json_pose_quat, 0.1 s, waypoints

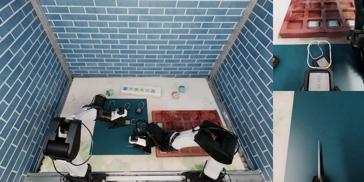R 175 53 19, 4 76 -65, 100 -3 2, 3. L 284 116 105, 1 -86 -50, -100 0 0, 37. Camera -121 65 881, 64 -2 -77, -1 -100 2
{"right": {"position": [0.175, 0.053, 0.019], "rotation": [0.284, -0.651, -0.634, -0.306], "gripper": 0.003}, "left": {"position": [0.284, 0.116, 0.105], "rotation": [0.351, 0.613, -0.612, 0.355], "gripper": 0.037}}

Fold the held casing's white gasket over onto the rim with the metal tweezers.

{"right": {"position": [0.173, 0.051, 0.032], "rotation": [0.285, -0.652, -0.636, -0.299], "gripper": 0.000}, "left": {"position": [0.284, 0.115, 0.105], "rotation": [0.351, 0.615, -0.612, 0.351], "gripper": 0.029}}
